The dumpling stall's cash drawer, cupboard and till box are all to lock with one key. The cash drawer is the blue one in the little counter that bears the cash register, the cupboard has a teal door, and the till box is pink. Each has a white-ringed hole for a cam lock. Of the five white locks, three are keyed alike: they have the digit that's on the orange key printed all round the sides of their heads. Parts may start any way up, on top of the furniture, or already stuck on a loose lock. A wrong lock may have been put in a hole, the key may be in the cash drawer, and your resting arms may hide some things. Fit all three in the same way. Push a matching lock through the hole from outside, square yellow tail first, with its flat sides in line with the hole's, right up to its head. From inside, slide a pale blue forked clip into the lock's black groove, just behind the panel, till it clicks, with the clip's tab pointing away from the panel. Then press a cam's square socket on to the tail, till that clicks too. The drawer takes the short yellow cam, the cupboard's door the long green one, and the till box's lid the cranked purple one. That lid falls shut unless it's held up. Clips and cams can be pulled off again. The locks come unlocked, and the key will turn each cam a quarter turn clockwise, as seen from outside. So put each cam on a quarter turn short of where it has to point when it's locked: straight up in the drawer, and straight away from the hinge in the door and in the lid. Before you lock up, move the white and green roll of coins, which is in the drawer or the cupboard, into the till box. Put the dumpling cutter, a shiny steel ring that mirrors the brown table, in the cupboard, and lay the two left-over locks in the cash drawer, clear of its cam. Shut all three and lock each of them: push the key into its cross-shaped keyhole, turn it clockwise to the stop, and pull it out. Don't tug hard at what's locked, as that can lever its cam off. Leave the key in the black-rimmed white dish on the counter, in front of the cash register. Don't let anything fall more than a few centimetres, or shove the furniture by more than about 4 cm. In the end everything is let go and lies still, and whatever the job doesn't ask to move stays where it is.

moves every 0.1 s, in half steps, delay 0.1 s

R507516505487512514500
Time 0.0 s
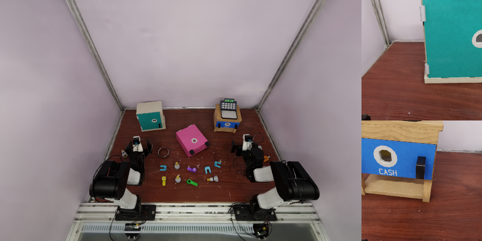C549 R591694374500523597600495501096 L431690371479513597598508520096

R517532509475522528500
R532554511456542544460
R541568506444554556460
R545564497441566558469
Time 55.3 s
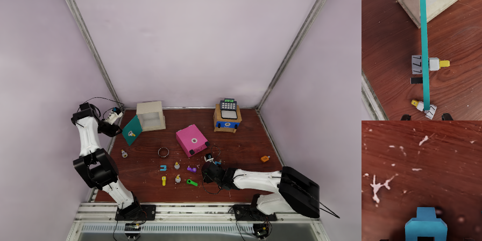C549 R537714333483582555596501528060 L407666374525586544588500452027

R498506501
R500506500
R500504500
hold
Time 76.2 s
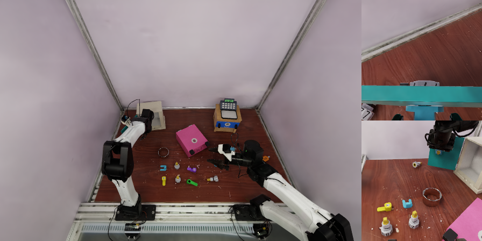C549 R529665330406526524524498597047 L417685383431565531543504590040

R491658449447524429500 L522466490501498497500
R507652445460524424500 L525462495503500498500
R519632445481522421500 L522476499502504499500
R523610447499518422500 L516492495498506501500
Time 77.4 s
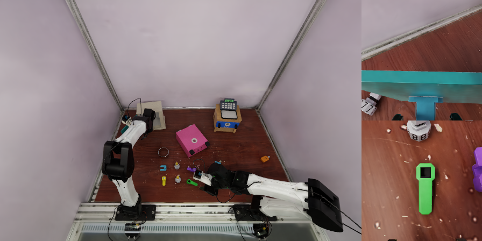C549 R525704311444580519531500595047 L419683382430565530543504590040

R489492502 L507492496
R489492502 L503496498
R493494500
R495496499
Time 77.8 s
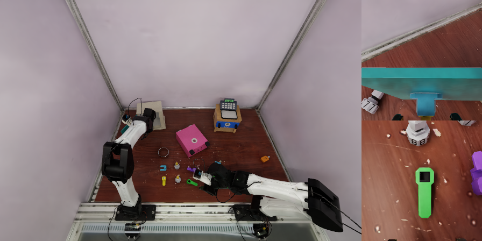C549 R524703311442579519532500595047 L420682381431565531544505590040

R496498500
hold
hold
hold
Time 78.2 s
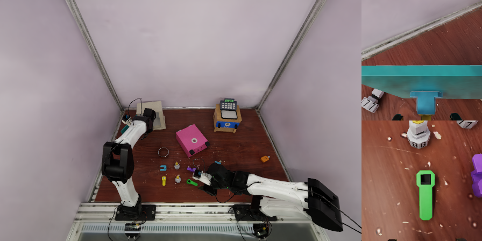C549 R523703311442579520532500595047 L420682381431566531544505590040

hold
R483506507503498505500
R469512514505496509500
R462526518505496509500
R465530516505496509500
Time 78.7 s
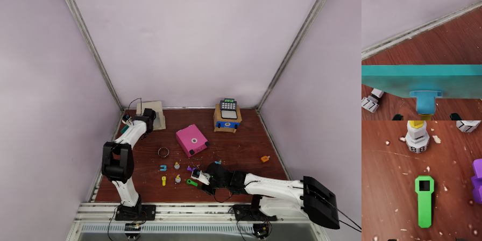C549 R520706313441578520532500595047 L420682381431566531544505590040

R472522512506496506500
R477516509506496506500
R479512508505498504500
R484516505
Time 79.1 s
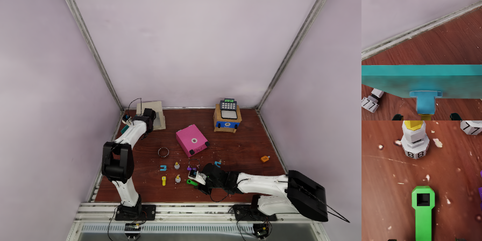C549 R517710314440577521532499595047 L420682381431566531544505590040

R490516503
R494514501500498500500
R497516499
R499520498498498497500
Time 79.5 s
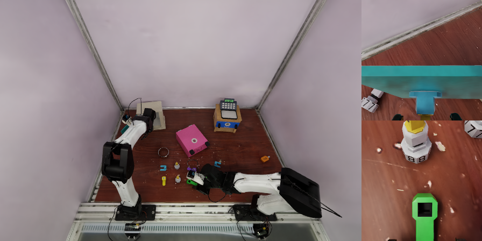C549 R515712315440577520531499595047 L420682381431566531544504590040

R499520498
R501516497
R499508498
hold
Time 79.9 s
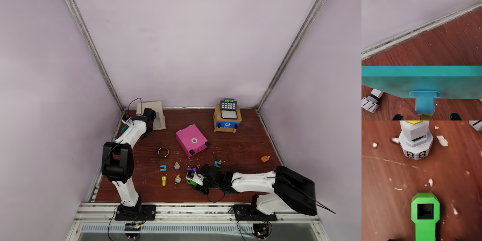C549 R515714315441578520531500595047 L420682381431566531544504590040

R502504496
R503506498
R505506497
R503504498
R503504498
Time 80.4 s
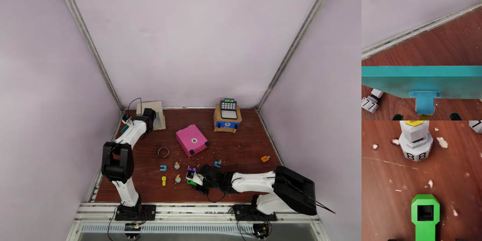C549 R515715315440578520531499595047 L420682381431566531544504590040

hold
hold
R502502499501498497460
R500500500501498497460
R500500500501500497474
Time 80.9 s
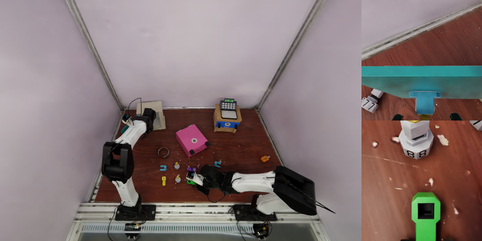C549 R515715314441578520531499595021 L420682381431566531544504590040

R500500500499500498486
R500500500499500498486
R500500500499500498486
hold
hold
